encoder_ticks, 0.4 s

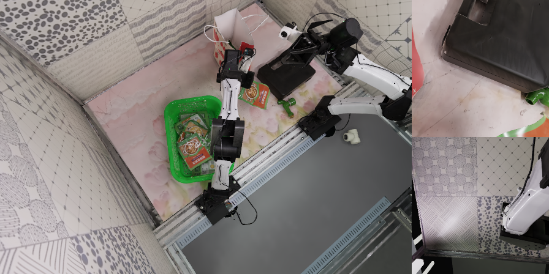R joints 16 52 50 25 -63 114, 198 -91 437, 16 97 17, -5 18 -98, 40. L joints -42 112 93 -36 32 11, 310 -94 170, -1 -74 -67, -89 -30 35, 4. Camera -15 389 1033, 24 -19 -95, -59 -81 1
2228,2641,2613,2334,1329,3344,40,1570,3321,3108,1643,2418,2170,4

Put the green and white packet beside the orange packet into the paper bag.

2363,2768,2776,2076,1583,2917,40,1651,3346,3384,1323,2431,2074,0
